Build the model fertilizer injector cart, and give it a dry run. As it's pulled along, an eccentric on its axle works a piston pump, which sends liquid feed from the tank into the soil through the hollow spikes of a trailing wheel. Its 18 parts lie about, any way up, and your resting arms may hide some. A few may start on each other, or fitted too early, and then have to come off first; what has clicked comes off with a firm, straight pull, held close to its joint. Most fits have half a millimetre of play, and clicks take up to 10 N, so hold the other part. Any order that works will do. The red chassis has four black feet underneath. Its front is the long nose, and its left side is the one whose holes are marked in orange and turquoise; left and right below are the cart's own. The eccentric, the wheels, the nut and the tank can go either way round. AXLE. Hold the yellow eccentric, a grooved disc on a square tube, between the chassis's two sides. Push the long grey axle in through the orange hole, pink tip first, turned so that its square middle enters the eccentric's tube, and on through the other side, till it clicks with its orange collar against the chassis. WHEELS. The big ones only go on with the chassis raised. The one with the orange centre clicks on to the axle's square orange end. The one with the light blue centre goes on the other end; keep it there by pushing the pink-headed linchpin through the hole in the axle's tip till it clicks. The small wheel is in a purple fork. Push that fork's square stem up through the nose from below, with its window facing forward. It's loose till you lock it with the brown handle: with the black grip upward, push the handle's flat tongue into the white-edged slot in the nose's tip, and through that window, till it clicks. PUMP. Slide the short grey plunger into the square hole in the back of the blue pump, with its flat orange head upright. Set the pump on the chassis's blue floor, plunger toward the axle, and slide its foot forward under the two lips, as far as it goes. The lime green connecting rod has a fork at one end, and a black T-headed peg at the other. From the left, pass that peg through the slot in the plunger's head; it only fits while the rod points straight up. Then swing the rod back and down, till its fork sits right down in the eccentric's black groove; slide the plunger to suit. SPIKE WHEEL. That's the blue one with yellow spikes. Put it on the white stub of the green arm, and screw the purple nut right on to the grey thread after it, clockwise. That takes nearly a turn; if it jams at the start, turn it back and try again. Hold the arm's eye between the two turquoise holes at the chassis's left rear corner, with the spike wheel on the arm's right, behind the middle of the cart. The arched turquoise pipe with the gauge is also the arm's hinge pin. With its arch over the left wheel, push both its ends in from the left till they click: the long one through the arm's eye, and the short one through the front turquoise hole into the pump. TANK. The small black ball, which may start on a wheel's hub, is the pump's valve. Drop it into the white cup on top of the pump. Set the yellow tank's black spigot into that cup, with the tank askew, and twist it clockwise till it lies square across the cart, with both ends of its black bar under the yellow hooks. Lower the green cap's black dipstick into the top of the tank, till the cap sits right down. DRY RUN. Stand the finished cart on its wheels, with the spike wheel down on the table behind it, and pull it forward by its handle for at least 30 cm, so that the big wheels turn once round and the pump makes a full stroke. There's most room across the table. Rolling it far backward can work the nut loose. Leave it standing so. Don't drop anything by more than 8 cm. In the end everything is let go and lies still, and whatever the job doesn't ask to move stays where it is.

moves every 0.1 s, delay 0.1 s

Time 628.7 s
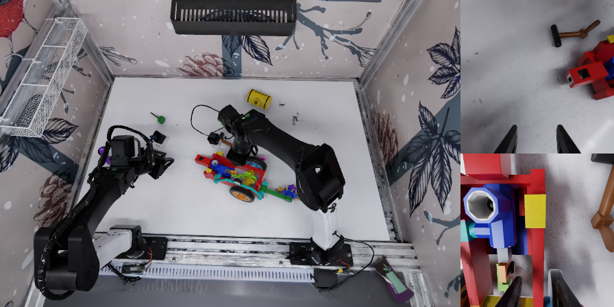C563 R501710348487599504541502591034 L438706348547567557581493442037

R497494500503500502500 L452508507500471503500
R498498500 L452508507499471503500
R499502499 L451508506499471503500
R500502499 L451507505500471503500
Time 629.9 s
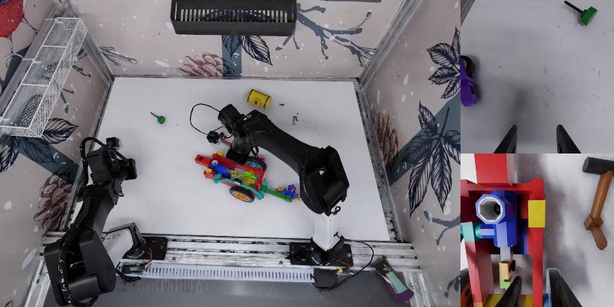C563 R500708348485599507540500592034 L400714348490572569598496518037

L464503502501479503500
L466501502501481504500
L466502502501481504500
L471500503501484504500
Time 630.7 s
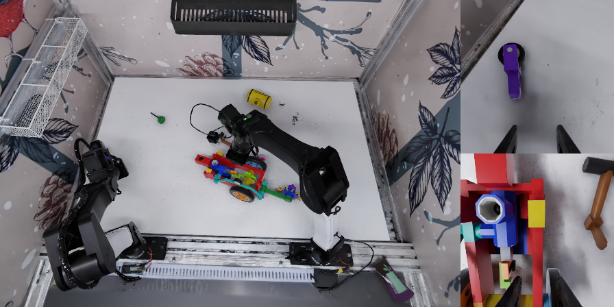C563 R500708348485599507540500592034 L388717346472573563591498542037

L478496505502489504500
L477494505502489504500
L478494506502490504500
L481493507502491504500
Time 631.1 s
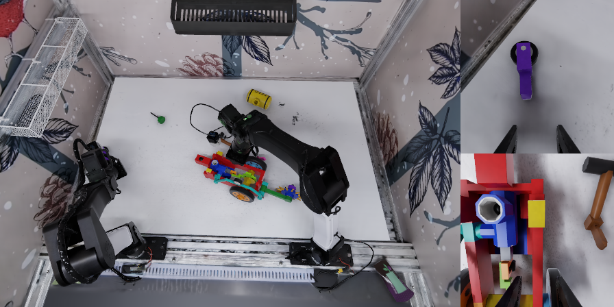C563 R500708348485599507540500592034 L385719346468573560588498548037

L484491508503493504500
L486490509503494504500
L487491509503495504500
L487491508503495504500
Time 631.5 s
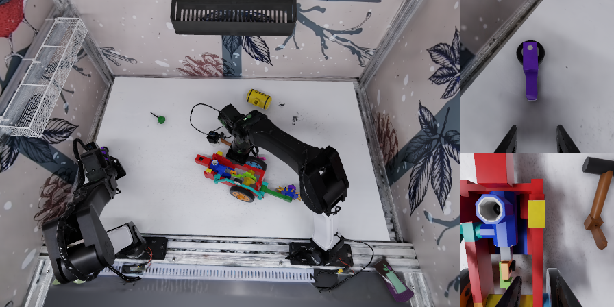C563 R500708348485599507540500592034 L384719346467573559587498550037

L487491508503496504500
L489492507502497504500
L492495504501498503500
L496498502
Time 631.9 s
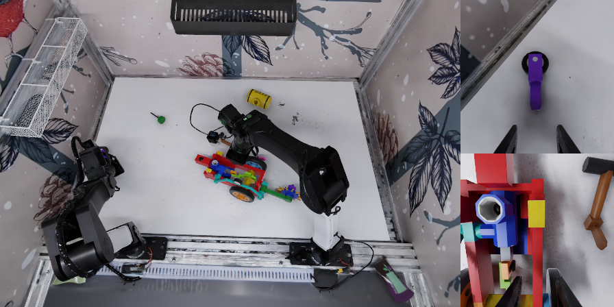C563 R500708348485599507540500592034 L381716348463571560585500553037

hold
hold
hold
hold
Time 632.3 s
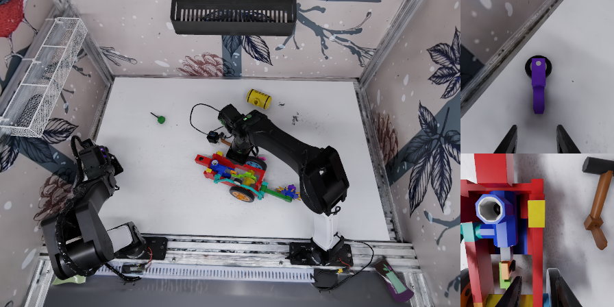C563 R500708348485599507540500592034 L381716348462570560585501553037

R499506501 L499505503500500499500
R497511501 L497509506
R496519501 L495514510500500498500
R497524500 L494513513
R497525499 L494509514502500499500
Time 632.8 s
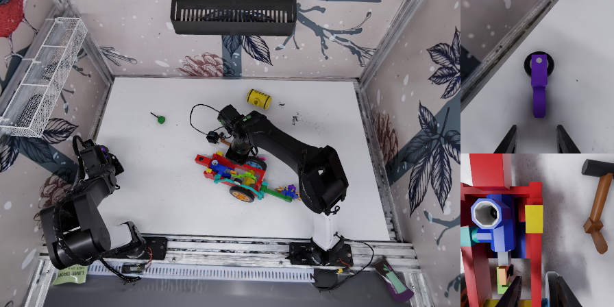C563 R499711349485599507540500591034 L379721349462573557584501554037

R497518500 L496503512503500499500
R496514500 L496502511503500499500
R496512500 L497503509
R497514499 L497506508
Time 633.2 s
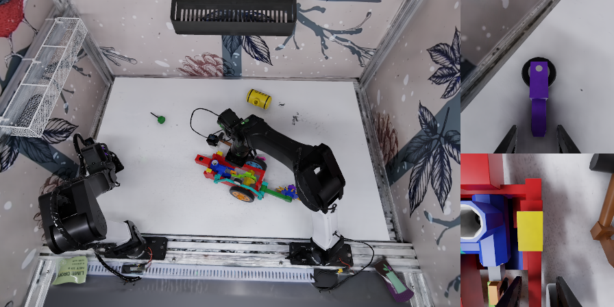C563 R499715349485599507541499591034 L378723353462572558584500555037

R497515498 L498506506
R498514497 L498504506
R498513497 L499504506
R497512497 L499504506
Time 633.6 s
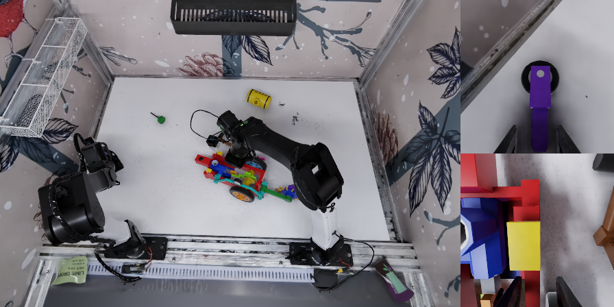C563 R499718350485599507541499591034 L377725354462572558583500555037

R498510497 L500504504
R498508497 L501502503
R499507496 L502500502
R499506496 L502501501
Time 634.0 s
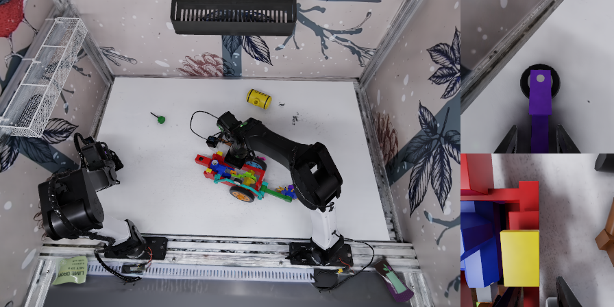C563 R498719350485599508541499591034 L376725355461572558583500555037

R499506496 L503501501
R500506495 L503502500
R500506496 L503502500
R500504497 L502502499
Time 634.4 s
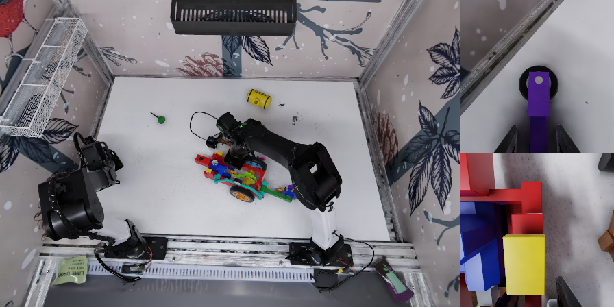C563 R498720349485599507540500591034 L376725356462572559584499555037

L501502499
L501502499
L501502499
L500501499
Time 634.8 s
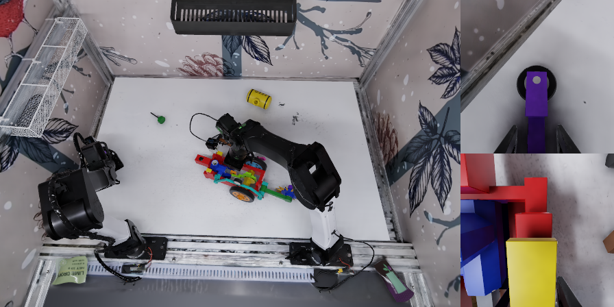C563 R498721349485599507540500591034 L377725356463572559584499554037

L501501499
hold
R501500500500500500465 L500501499500500500464
R500500500500500500465 L500501499500500500464
R501500500500500500486 L501501499500500500484
R501499501500500500489 L500501499500500500488
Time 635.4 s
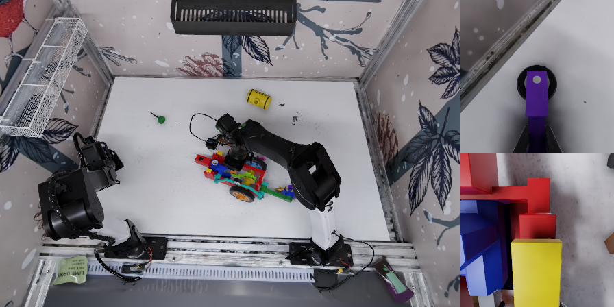C563 R498721349485599506540500592012 L377725356463572559584499554014

R501499501500500500489 L500501499500500500488
R501499501500500500489 L500501499500500500488
hold
hold
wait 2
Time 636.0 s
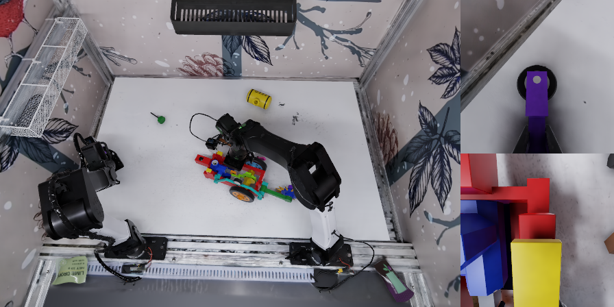C563 R498721349485599506540500592012 L377725356463572559584499554014

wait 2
R499498501501500502490 L501495499
R499497501502500504490 L501490499
R499495500503500506490 L506483498499498500490
R498494500504499509490 L510477499500496500490
R496492500504499511490 L522478501501490500490
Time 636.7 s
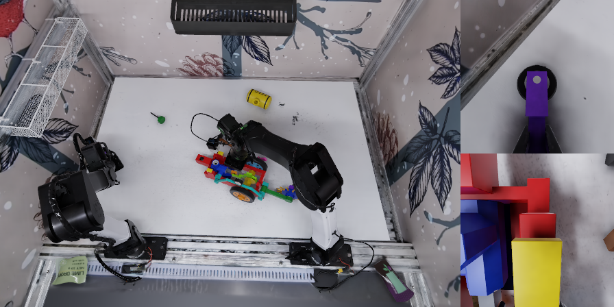C563 R499720348483598507541500591012 L378724354463573558583499555014

R493491502505498512490 L533483503501484501490
R490491502505496512490 L539489500501479501490
R489492501504494511490 L536491496501474501490
R488493500504493509490 L523489494502474502490
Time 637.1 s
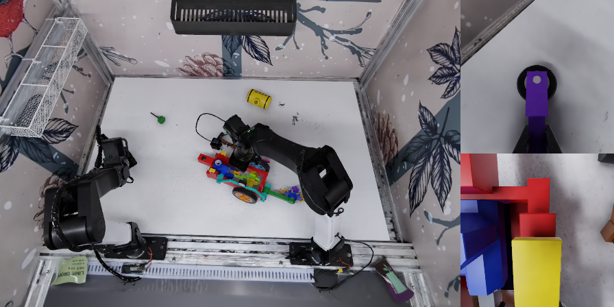C563 R500719348477597510540500592012 L393723355459574554579499562014

R488494499503492508490 L521489494502472503490
R489495498503491507490 L524493491501472503490
R490495498502491506490 L524495490499475503490
R490496497502489505490 L526494488500474503490
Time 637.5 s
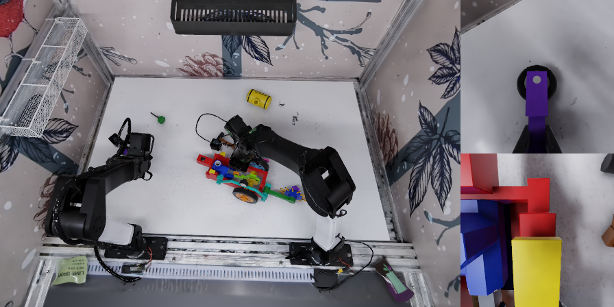C563 R499719347474596510536500593012 L405722356450574546565497576014

R491496496502488505490 L526493486500473504490
R491496496502489504490 L519493486499477505490
R492497495502487504490 L517494484499479506490
R492497494502486504490 L513495482498480506490
